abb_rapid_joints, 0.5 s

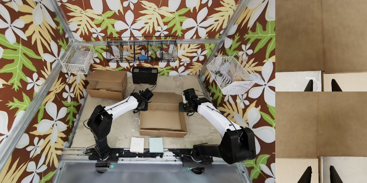R joints 11 78 54 -45 5 13, 299 -260 111, 35 -1 -93, -6 -100 -1, 29. L joints -44 105 81 -51 -12 -40, 312 56 104, 33 -2 -94, -6 -100 0, 29. Camera -103 47 878, 59 4 -80, 2 -100 -4
T_ROB_R: MoveAbsJ [10.7,78.1,54.5,-45.0,4.7,13.4], vmax, fine, tool0;
T_ROB_R: g_MoveTo 29.4;
T_ROB_L: MoveAbsJ [-44.1,104.5,80.6,-50.7,-12.5,-39.5], vmax, fine, tool0;
T_ROB_L: g_MoveTo 29.5;

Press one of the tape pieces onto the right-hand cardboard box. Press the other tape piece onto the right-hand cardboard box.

T_ROB_R: MoveAbsJ [10.8,80.3,49.5,-39.2,4.3,13.1], vmax, fine, tool0;
T_ROB_R: g_MoveTo 30.5;
T_ROB_L: MoveAbsJ [-44.1,105.2,76.0,-44.9,-12.6,-39.5], vmax, fine, tool0;
T_ROB_L: g_MoveTo 30.4;
